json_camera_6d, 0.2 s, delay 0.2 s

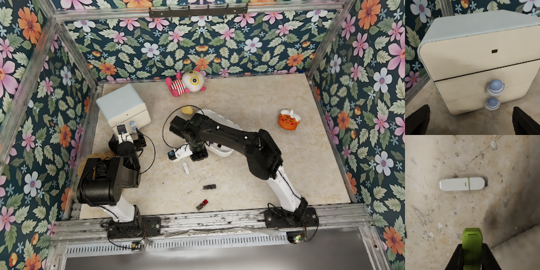R -22 90 1011, 1 49 87, -30 -83 47, 18. L -330 -5 1029, -34 -68 65, 94 -26 22, 92. Camera 994, -1 -49 -87
{"right": {"position": [-0.022, 0.090, 1.011], "rotation": [-0.953, 0.266, -0.142, -0.301, -0.828, 0.473], "gripper": 0.018}, "left": {"position": [-0.330, -0.005, 1.029], "rotation": [-0.013, -0.683, -0.730, 0.940, -0.258, 0.224], "gripper": 0.092}}

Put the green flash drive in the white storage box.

{"right": {"position": [-0.011, 0.008, 0.983], "rotation": [-0.966, 0.164, -0.201, -0.238, -0.864, 0.443], "gripper": 0.000}, "left": {"position": [-0.330, -0.005, 1.028], "rotation": [-0.013, -0.683, -0.731, 0.940, -0.258, 0.224], "gripper": 0.092}}
